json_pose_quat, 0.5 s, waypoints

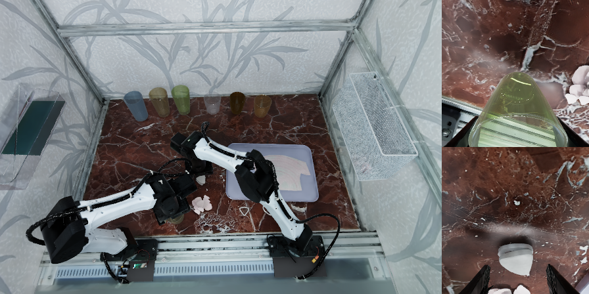R 282 49 45, -1 -1 -100, 15 -99 1, 58. L 114 140 67, -2 1 -100, 43 -90 -2, 72. Camera -132 -36 963, 51 0 -86, -2 -100 -1
{"right": {"position": [0.282, 0.049, 0.045], "rotation": [0.005, 0.997, 0.076, -0.005], "gripper": 0.058}, "left": {"position": [0.114, 0.140, 0.067], "rotation": [0.008, -0.975, -0.222, 0.007], "gripper": 0.072}}

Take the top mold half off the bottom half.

{"right": {"position": [0.278, 0.050, 0.026], "rotation": [0.005, 0.997, 0.075, -0.007], "gripper": 0.059}, "left": {"position": [0.114, 0.139, 0.064], "rotation": [0.001, -0.975, -0.221, 0.004], "gripper": 0.052}}
